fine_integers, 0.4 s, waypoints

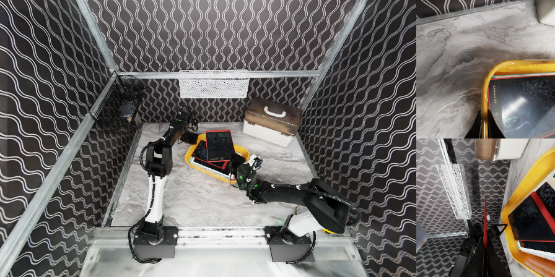R 335 -61 205, 98 18 -11, -10 -2 -99, 5. L 513 148 66, 23 -33 -91, -46 -86 20, 9. Camera -133 59 897, 63 0 -77, 0 -100 -1
33512,-6136,20521,-13714,11469,-10280,478,51274,14793,6577,27542,-6313,4377,875

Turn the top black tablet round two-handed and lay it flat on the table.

33521,-6129,20510,-13706,11471,-10280,0,50803,15019,6509,27661,-6450,4064,4835
